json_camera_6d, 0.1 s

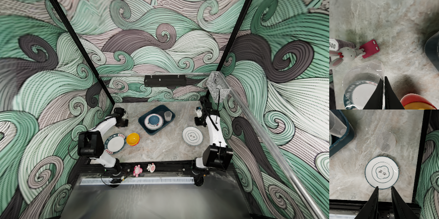R 276 115 804, -3 37 93, 100 -8 6, 27. L -380 147 925, -10 36 93, 100 3 9, 5. Camera 894, -1 -65 -76
{"right": {"position": [0.276, 0.115, 0.804], "rotation": [-0.096, -0.925, 0.368, 0.995, -0.080, 0.059], "gripper": 0.027}, "left": {"position": [-0.380, 0.147, 0.925], "rotation": [-0.002, -0.932, 0.362, 0.995, 0.033, 0.092], "gripper": 0.005}}

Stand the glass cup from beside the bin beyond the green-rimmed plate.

{"right": {"position": [0.276, 0.115, 0.804], "rotation": [-0.096, -0.925, 0.367, 0.995, -0.080, 0.058], "gripper": 0.028}, "left": {"position": [-0.380, 0.159, 0.938], "rotation": [0.004, -0.925, 0.381, 0.995, 0.042, 0.092], "gripper": 0.000}}
